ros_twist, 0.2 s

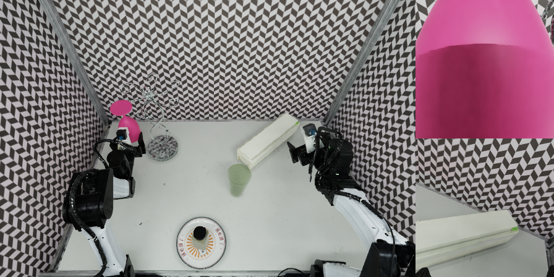R 416 -294 249, 95 17 -27, 25 -91 32, 94. L 503 355 177, 100 6 3, 6 -100 -5, 80. Camera -103 34 888, 64 1 -77, 0 -100 -1

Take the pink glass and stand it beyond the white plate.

right_twist: {linear: {x: 0.000, y: 0.000, z: 0.000}, angular: {x: 0.00, y: 0.00, z: 0.00}}
right_gripper: {position: 0.094}
left_twist: {linear: {x: -0.003, y: 0.024, z: 0.004}, angular: {x: 0.00, y: 0.00, z: 0.00}}
left_gripper: {position: 0.075}
